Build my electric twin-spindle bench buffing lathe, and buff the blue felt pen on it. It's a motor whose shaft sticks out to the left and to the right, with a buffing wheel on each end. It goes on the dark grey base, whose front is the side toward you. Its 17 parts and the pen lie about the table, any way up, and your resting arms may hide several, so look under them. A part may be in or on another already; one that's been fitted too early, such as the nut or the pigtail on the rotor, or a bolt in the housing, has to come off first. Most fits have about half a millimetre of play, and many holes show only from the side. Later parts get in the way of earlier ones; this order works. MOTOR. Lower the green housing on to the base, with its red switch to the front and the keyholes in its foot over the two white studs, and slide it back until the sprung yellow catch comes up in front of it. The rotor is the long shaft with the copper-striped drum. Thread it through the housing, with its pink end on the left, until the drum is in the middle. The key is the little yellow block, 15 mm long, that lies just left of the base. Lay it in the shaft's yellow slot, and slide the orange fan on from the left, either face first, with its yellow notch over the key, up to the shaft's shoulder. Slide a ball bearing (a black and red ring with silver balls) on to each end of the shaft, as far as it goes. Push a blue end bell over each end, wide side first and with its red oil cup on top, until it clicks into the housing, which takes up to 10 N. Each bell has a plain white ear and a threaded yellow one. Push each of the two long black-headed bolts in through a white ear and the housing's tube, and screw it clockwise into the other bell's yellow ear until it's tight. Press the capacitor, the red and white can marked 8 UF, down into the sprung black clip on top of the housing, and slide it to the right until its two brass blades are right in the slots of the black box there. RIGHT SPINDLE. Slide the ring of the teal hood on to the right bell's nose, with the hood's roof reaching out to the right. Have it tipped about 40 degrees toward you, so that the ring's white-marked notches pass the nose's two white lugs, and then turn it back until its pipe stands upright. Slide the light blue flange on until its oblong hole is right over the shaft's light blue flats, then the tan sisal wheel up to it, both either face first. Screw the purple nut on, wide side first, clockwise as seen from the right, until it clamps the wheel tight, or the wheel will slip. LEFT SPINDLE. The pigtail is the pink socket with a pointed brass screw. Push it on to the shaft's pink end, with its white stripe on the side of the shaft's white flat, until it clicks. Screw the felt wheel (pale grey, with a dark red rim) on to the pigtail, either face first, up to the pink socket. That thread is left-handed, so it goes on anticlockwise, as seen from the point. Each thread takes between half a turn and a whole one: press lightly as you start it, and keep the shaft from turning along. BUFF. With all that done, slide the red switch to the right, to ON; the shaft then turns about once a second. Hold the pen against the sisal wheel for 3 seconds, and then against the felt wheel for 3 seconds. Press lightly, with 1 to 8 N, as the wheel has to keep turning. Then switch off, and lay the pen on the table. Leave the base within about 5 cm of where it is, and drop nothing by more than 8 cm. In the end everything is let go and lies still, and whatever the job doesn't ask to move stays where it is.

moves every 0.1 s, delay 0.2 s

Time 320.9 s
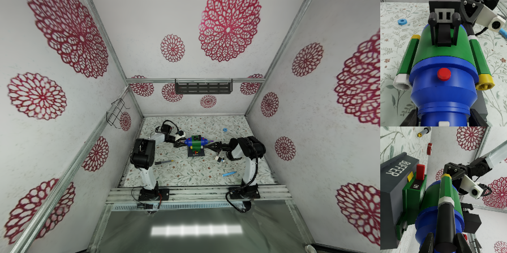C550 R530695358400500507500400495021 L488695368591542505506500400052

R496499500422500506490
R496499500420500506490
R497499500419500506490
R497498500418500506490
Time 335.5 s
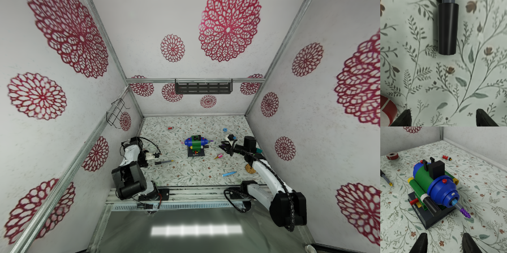C550 R550675352421535551555501584035 L412708331499600503521503402067

R499500498 L493502488495500505500
R499499498 L494501489495500504500
R499498498 L496500493497500503500
R499498499 L498500495
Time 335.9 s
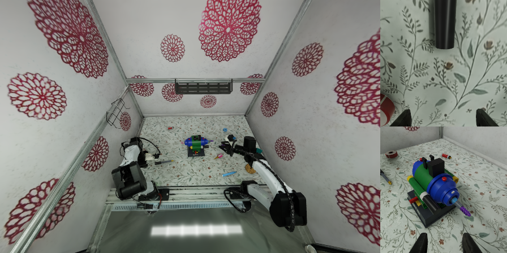C550 R550675351422536551555501583035 L410708329496600501520502402067

L500500497
L501500497
L502500498
L502500499
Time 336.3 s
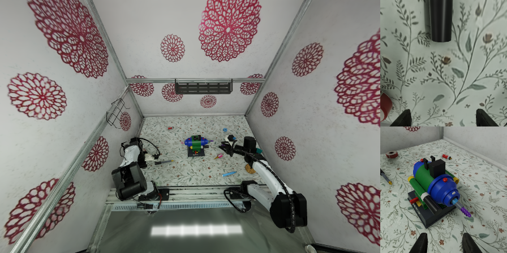C550 R550675351422535551555500584035 L409708328494600500520501402067

hold
hold
hold
hold
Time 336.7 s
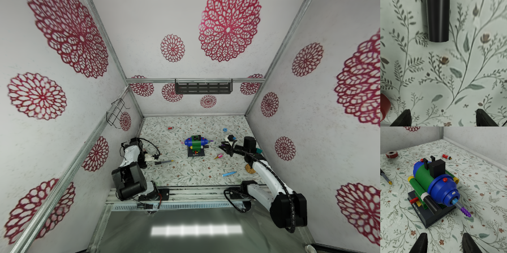C550 R550675351422535551555500584035 L410708328494600500520501402067

L514501504500498496472
L528501508501496494472
L539501511502496492485
L544501513502496491500
L542501513502497491500
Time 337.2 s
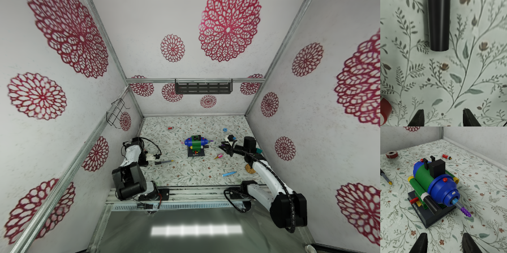C550 R550675351422535551555501584035 L415708330496600500520501402040

L539501514502498492500
L530508512503498494500
L522514512503498495500
L513525508501497496500
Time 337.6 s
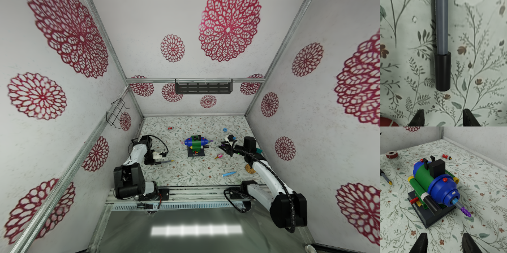C550 R550675351422535551555501584035 L427708333502600501518501402040

L509531507501498497500
L506529506501498497500
L506523507502499498500
L505513511503499498500
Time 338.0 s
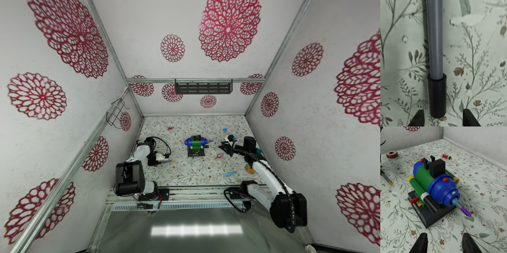C550 R550675351422536551555501584035 L429717331504600498520497402040

L504507510503499498500
L504504509502499498500
L504504507
L504504506
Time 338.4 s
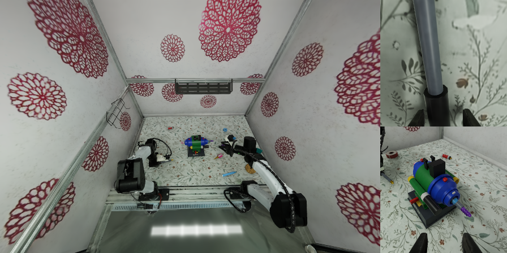C550 R550675351422536551555501584035 L430719332504600500520499402040

L504503505
L504502504
L503501504
L502500502
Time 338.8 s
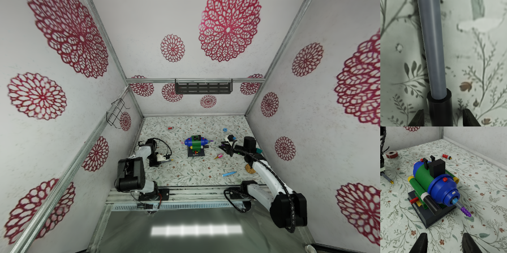C550 R550675351422536551555501584035 L430720333505600500521499402040

hold
hold
hold
L499499501500501500461
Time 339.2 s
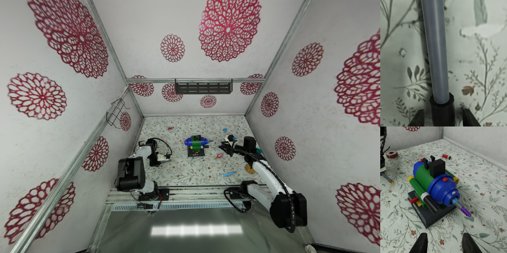C550 R550675351422536551555501584035 L431720333506600500521499402040

L499499501500501500461
L499499501500501500480
L499499501500500500481
L499499501500500500481
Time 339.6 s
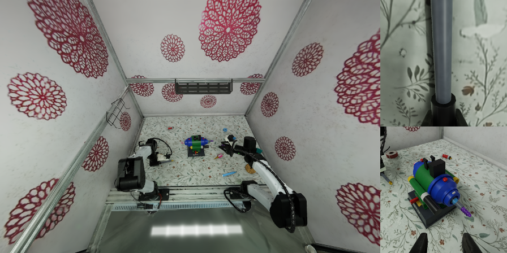C550 R550675351422536551555501584035 L431720333506600500521499402020

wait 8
L500488500500497500490
L500476500499493500490
L501474502499485500490
L502478501499478500490
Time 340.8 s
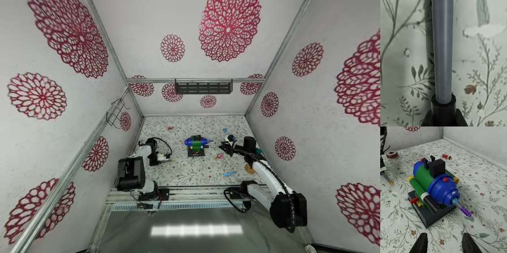C550 R550675351422536551555501584035 L430718335505600501522500402020

L503488500497469500490
L504494501496463500490
L504496505497458500490
L503498508496454501490
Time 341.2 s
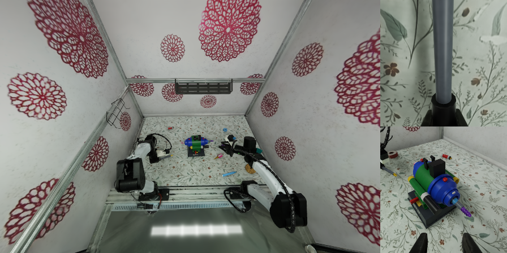C550 R550675351422536551555501584035 L431712337505600502544500410020

L502499509496452501490
L502499510497452502490
L501499509497451502490
L500499510497451503490
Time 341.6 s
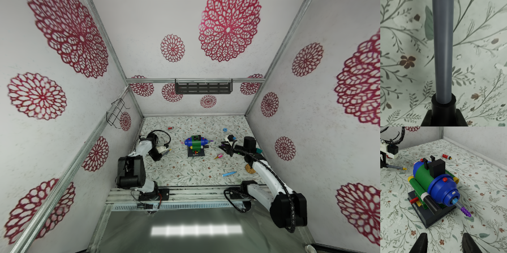C550 R550675351422535551555501584035 L433712340505600501577496436020

L499499510497451503490
L498499510497451504490
L498499509498451504490
L498499510498451504490
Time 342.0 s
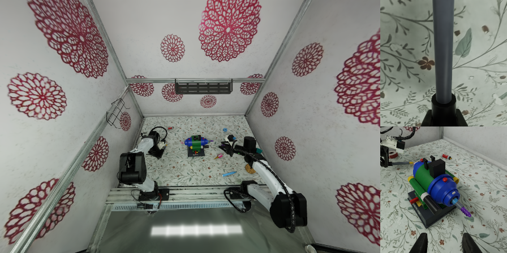C550 R550675351422535551555501584035 L434712344505600500597495476020

L498499510498451504490
L498499511498451504490
L498499510498451504490
L498499509498451505490
